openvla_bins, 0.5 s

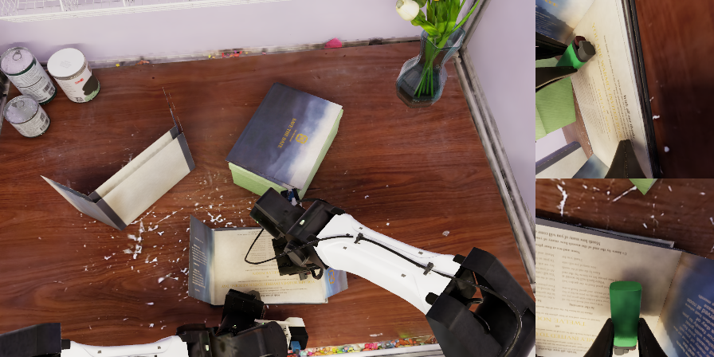R 64 151 851, 1 30 95, 97 -22 6, 23. L -26 221 829, 24 -31 92, -18 92 36, 0. Camera 874, -2 -43 -90

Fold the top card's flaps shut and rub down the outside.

128 128 128 128 128 128 0 101 103 82 120 122 117 0
